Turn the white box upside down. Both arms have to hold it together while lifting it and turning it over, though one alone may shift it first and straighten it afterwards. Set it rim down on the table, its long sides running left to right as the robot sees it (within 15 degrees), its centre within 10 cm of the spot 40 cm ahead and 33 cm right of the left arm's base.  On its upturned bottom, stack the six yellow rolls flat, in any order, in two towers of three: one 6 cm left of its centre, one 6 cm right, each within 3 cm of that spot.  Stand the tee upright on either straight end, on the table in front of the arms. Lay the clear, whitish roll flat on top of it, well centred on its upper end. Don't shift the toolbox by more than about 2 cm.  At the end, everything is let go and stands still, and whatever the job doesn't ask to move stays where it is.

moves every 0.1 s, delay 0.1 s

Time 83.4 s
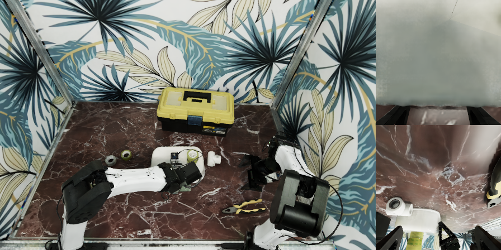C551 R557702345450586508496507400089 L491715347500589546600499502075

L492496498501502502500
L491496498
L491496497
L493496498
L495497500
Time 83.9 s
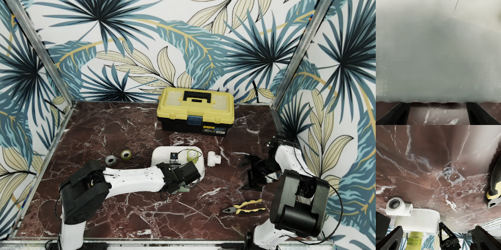C551 R557702345450586508496507400089 L490714347501589546600499500075

L496500500
L496501500
L496501500
L498500501
L498500500
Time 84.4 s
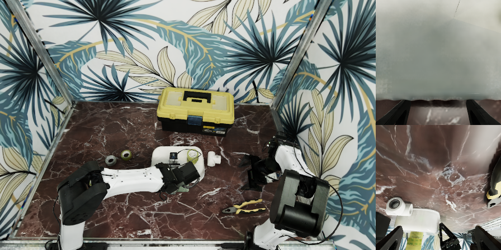C551 R557702345450586508496507400089 L489714347500589546600500499075

hold
hold
hold
hold
hold
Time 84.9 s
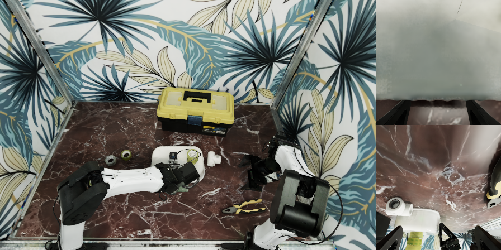C551 R557702345450586508496507400089 L489713347499588547600501500075

hold
L496491486497501502494
L491483472495501504494
L477475470492507504500
L467474470490512502500
L446484483488517501500
L433494495488520500500
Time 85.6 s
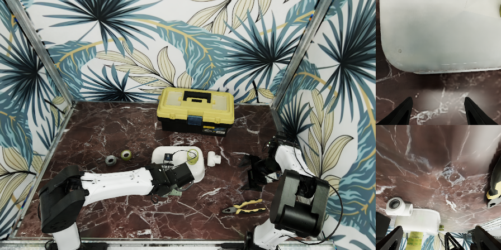C551 R557702345450586508496507400089 L481705340501590543600503493070

L424507505490516500500
L427512509493513498500
L442515509495509496500
L453515509497507496500
L475515509499507495500
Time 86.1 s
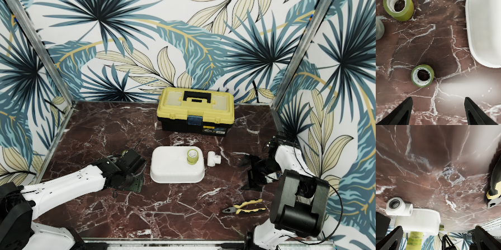C551 R557702345450586508496507400089 L444707342500595533599504489070

L489515508500508495500
L503509507501508495500
L509504506501507495500
L511500506502505495500
L510500505501503495500
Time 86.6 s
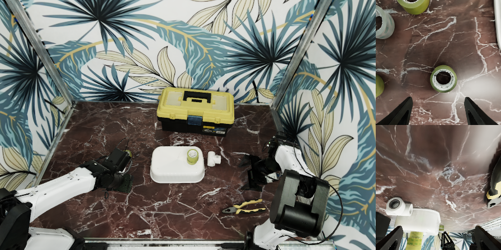C551 R557702345450586508496507400089 L437711343502595531599504484070

L509500504501502496500
L508500504500502496500
L507500503500502497500
L505501502
L503501502
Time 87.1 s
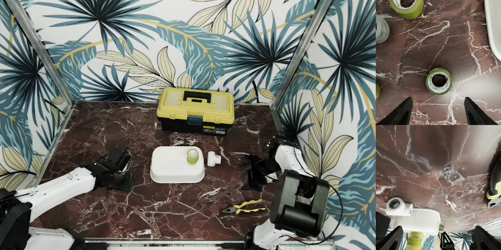C551 R557702345450586508496507400089 L439711344505595532598501482070

L502501501
hold
hold
hold
hold
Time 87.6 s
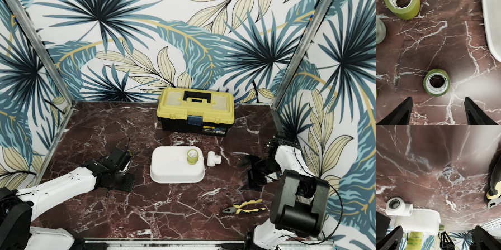C551 R557702345450586508496507400089 L439711344506595531598500481070

hold
hold
hold
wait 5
L499510505500499500495
L499520511500499500495
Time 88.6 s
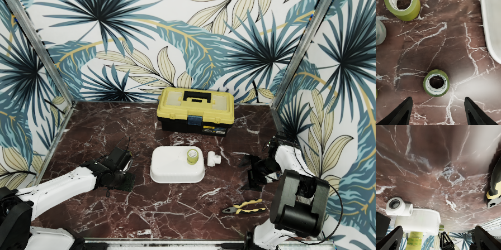C551 R557702345450586508496507400089 L440711344506595532598500481070

L500523512500500500492
L501521510501500499494
L502512505
L501508501
L499505499
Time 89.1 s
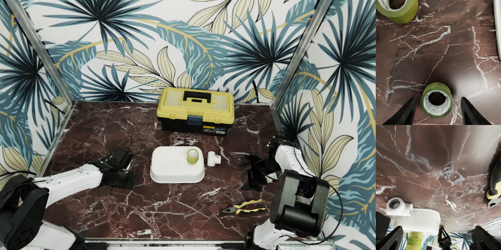C551 R557702345450586508496507400089 L440717348506595532599500483061

L498506497
L498506496
L498507495
L498505496
L499503498
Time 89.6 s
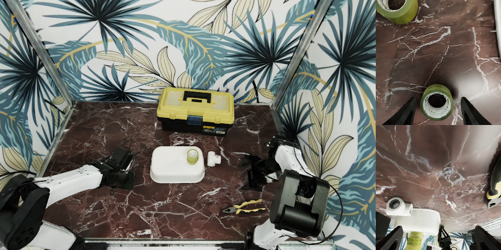C551 R557702345450586508496507400089 L440718348506594532598500483061

hold
hold
hold
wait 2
L500500499500500501492
L500500499500500501492
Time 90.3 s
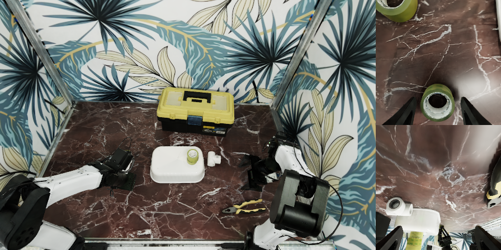C551 R557702345450586508496507400089 L440718348506595532598500482061

L500500499500500500484
L500500499500500500484
L500500499500500500484
L501500499500500500484
L500500500500500500492
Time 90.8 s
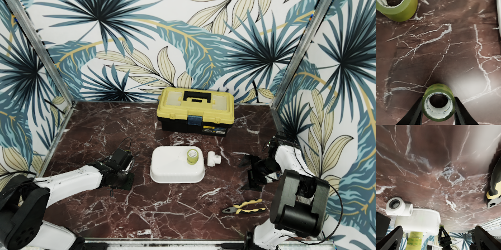C551 R557702345450586508496507400089 L440718348506595532598500482041

L500500500500500500492
L498500497499500501492
L497500494497500502490
L494492489495500503490
L491483484492500504490
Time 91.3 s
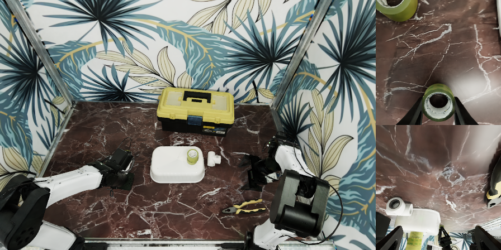C551 R557702345450586508496507400089 L440718348506595532598500482040

L501459491493502504490
L513437502496505502490
L541430523501508499490
L560436533503511498490
L570461535501511500490
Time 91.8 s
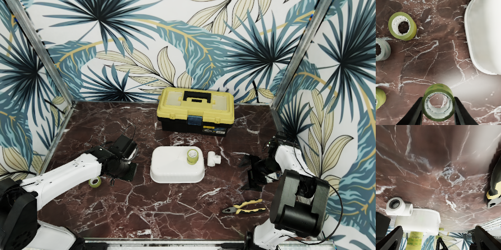C551 R557702345450586508496507400089 L447700352507595530597500476040

L571482535499510501490
L560496530498506501490
L552500528500504500490
L533507518
L518514509
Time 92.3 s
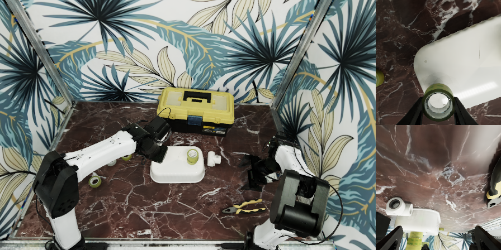C551 R557702345450586508496507400089 L475695367512595530593500463040

L507515503
L504514504
L504510503
L504507503
L504503503
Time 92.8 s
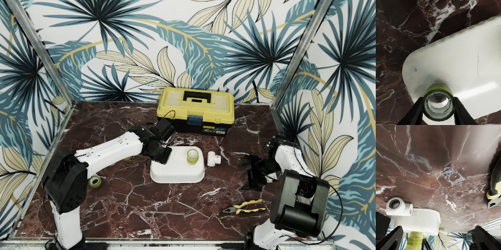C551 R557702345450586508496507400089 L477700367512595529593500463040

L503502502
L502502502
L502503501
L502502501
L501502501
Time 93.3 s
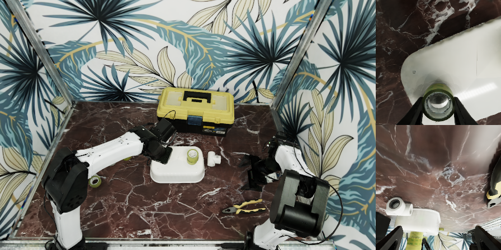C551 R557702345450586508496507400089 L478700368513595530593499463040

hold
hold
hold
hold
hold
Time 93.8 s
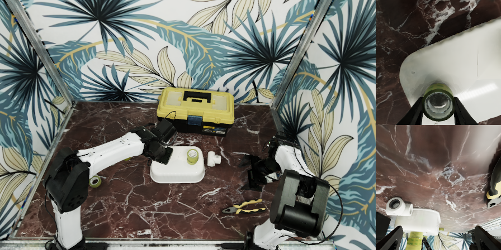C551 R557702345450586508496507400089 L478700368512595530593500464040

L497486496498501502530
L493473492495502504530
L489463498497505502520
L486461504499508500500
L466480509500512499500
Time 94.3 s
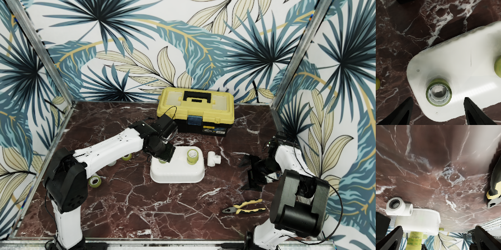C551 R557702345450586508496507400089 L478694368511595530593500463069

L449490516502514498500
L435502519504514497500
L433510521506515496500
L439519517505512496500
L443523514505509496500
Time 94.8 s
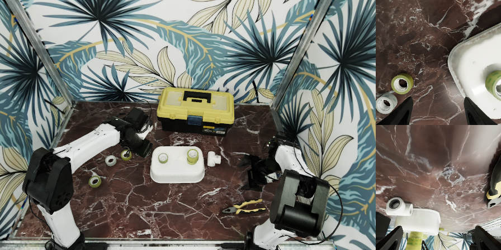C551 R557702345450586508496507400089 L452699375511596527590502457069

L455521510504507496500
L464517508504506496500
L479509509505506496500
L489507509505506496500
L499502506504506496500
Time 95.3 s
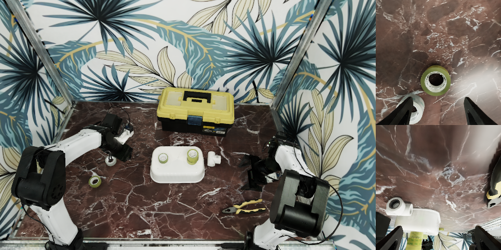C551 R557702345450586508496507400089 L432710377511596525590501456069

L503500504503505496500
L504499502502504496500
L503499500501503497500
L502499499500502497500
L502499498500502497500
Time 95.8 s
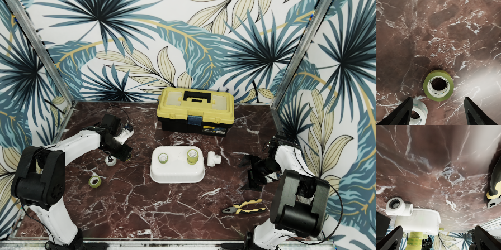C551 R557702345450586508496507400089 L432711379514595528588501453069

L501499498500502498500
L501499499
L501497500
L501497501
L500497501
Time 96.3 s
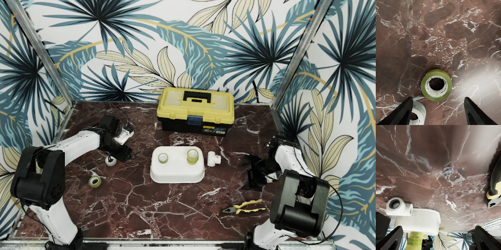C551 R557702345450586508496507400089 L432712378516595527588499452069

L500497501
L500498501
L500497501
L500498501
L500498501
L500498501
L500498501
L500498501
L500498501
L500498501
L500498501
L500498501
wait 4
L501508505500500500496
L502517509
L503522510
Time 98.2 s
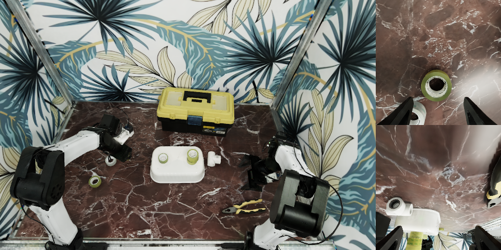C551 R557702345450586508496507400089 L433711378516595528587499451068

L503527508
L502523504
L501517502
L500514500
L499514498497499501500
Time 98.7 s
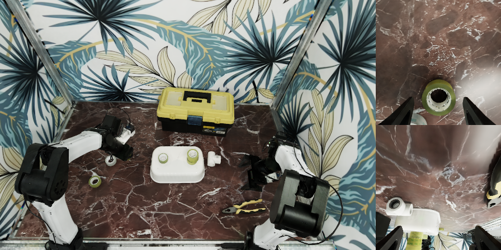C551 R557702345450586508496507400089 L433714382517594530587500451066

L499514498497499501500
L499514497496499501500
L499513497496500501500
L499509497
L500503498
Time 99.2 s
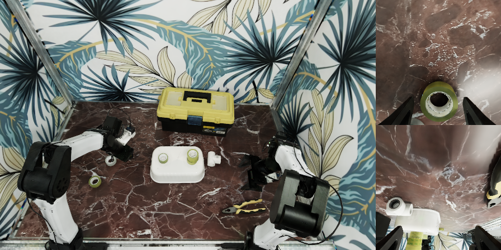C551 R557702345450586508496507400089 L433718382516595528588500452066

hold
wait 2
L500499499500500500492
L500499499500500500492
L500499500500500500484
L500499499500500500484
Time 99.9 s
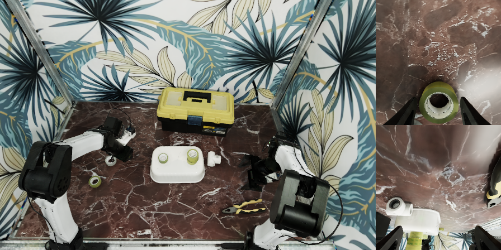C551 R557702345450586508496507400089 L433718381516595528588500452056

L500499499500500500484
L500499499500500500484
L500499499500500500484
L500499500500500500492
L500499499500500500492
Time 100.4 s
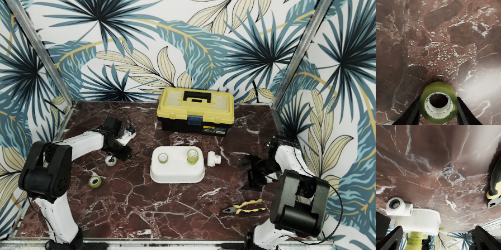C551 R557702345450586508496507400089 L433718381516595528588500452046

L499499497499500500492
L499499495498500500490
L498491491496500500490
L498483487494501501490
L508466484494506501490
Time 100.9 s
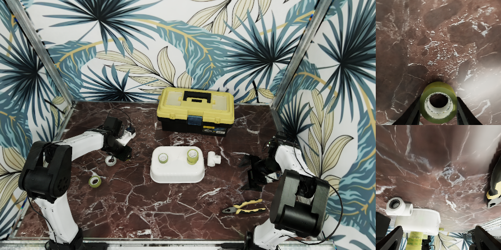C551 R557702345450586508496507400089 L433718380515595526588499452046

L519452484496511500490
L541441483500518499490
L556438480501524498490
L567444476500527498490
L570450476500527498490
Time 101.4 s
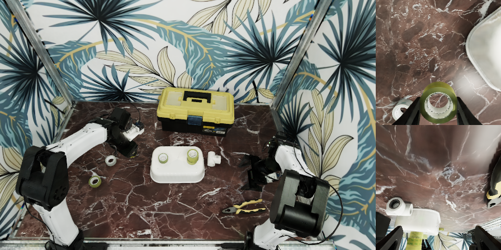C551 R557702345450586508496507400089 L446701376518596521578499438046

L569460480501522498490
L568471483501518498490
L556496487500512498490
L546515490499508499490
L524529493497503500490
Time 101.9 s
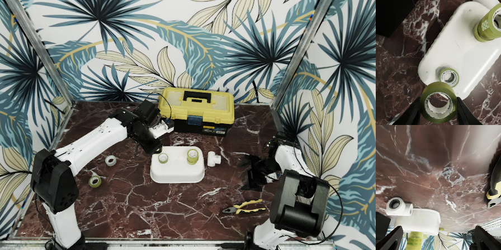C551 R557702345450586508496507400089 L475685370527594520557501418046

L512533498
L504529502
L503523504
L506512507
L506508507
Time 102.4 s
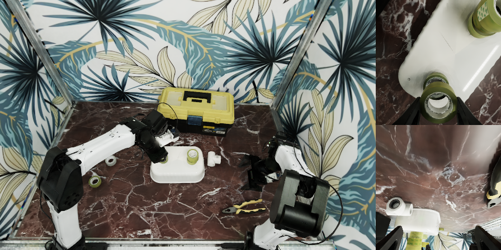C551 R557702345450586508496507400089 L478695367526595516556499417046

L504507506
L503507504
L502508503
L502507503
L501505502
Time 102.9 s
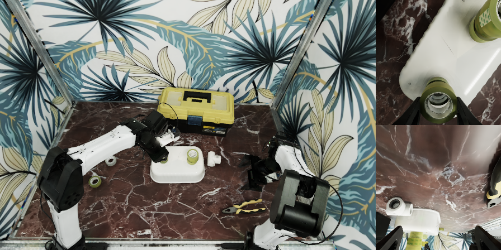C551 R557702345450586508496507400089 L479696368527595518556499417046

L501502501
hold
hold
hold
hold
L497486497498500502524
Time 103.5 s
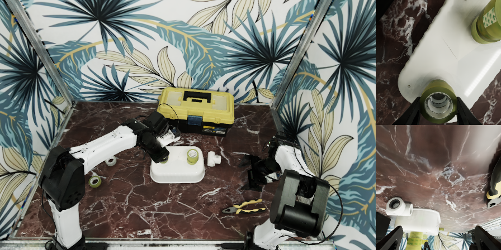C551 R557702345450586508496507400089 L479697368527594518556499417046

L495473495497499503524
L485468496499493501516
L475470498502487498500
L448487488502479499500
L427493483504472498500
